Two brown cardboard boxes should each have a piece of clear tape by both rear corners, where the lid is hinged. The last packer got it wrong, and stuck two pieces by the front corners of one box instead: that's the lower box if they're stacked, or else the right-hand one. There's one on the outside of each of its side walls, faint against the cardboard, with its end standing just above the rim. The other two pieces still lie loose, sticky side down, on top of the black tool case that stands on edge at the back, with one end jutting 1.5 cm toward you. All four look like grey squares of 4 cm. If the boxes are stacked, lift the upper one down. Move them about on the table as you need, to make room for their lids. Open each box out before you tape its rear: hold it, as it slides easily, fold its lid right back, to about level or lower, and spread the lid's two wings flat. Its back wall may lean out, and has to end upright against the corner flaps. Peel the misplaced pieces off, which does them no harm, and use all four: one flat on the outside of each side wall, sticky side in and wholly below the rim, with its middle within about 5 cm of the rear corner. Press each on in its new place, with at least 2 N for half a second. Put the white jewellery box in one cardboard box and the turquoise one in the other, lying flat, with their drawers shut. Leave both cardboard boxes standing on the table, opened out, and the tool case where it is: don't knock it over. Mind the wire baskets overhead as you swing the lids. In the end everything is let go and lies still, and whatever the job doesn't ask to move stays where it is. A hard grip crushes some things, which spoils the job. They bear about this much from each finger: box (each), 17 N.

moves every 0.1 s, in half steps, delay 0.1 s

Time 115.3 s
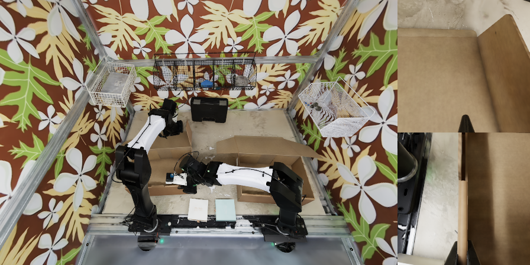C553 R465691312436576499498500600009 L468680384523593529597476500000

L571500511496498479500
L586498514499498476500
L566500511500498482500
L571508507500498482500
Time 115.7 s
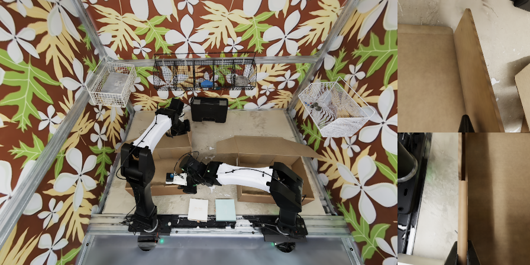C553 R465691312436576499498500600009 L477680384529592527595469502000

L572514506502498481500
L586520506501498479500
L586542492502500481500
L574564482499500485500
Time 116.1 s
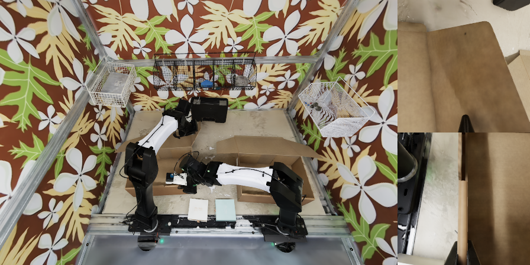C553 R465691312436576499498500600009 L488681384537589528592461501000

L554580474497498490500
L542574476501498493500
L528546493505496493500
L513520504508496494500
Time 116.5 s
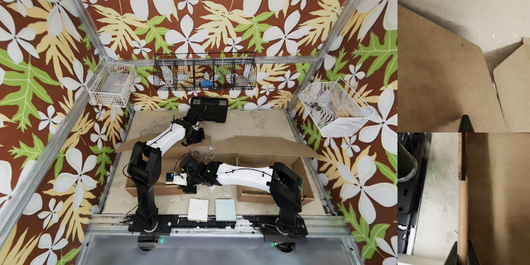C553 R465691312435576499498500600009 L497693378540588525591458502000

R501502502502500499521 L487486518512504505500
R501502502502500499521 L467460528516510514500
R500502500502500499512 L453440535522516520500
R502508499 L446426548529520526540
